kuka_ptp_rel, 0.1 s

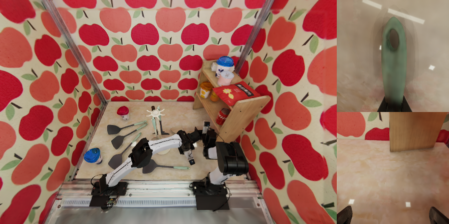R joints -3 91 17 55 -3 -1, 379 -308 98, 95 3 -32, 2 -100 -2, 91. L joints -64 146 129 -61 0 98, 233 -187 28, 10 -20 -98, -28 93 -22, 15. Camera -129 -48 903, 64 -1 -77, -1 -100 0

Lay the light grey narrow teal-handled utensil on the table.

R: GRIP(91.2)
L: PTP_REL {A1 -0.01, A2 0.03, A3 -0.08, A4 0.07, A5 0.01, A6 0.29}
L: GRIP(0.0)
